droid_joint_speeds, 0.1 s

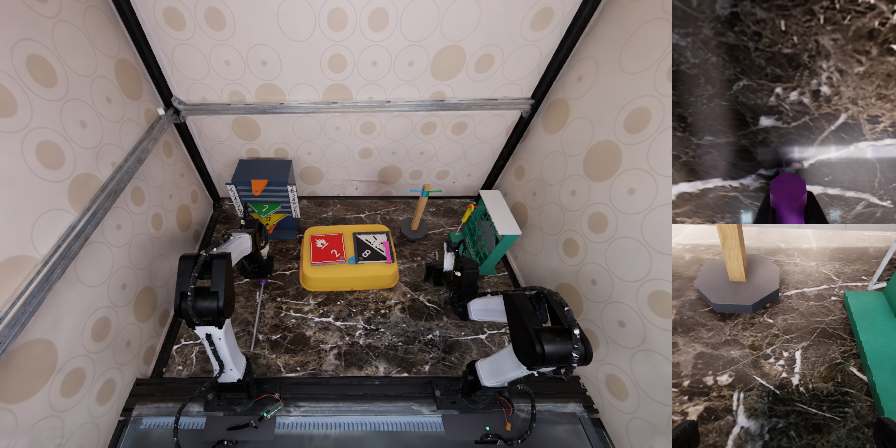R joints 2 89 22 38 4 -1, 376 -306 59, 87 -5 -49, -3 -100 5, 96. L joints 1 108 70 -48 1 1, 351 307 23, 6 -2 -100, 0 -100 2, 17. Camera -123 54 879, 64 0 -77, -1 -100 -1

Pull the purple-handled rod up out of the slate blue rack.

[0.00, 0.00, 0.00, 0.00, 0.00, 0.00, 0.01, -0.02, 0.03, 0.03, -0.03, -0.02, 0.02, 0.85]
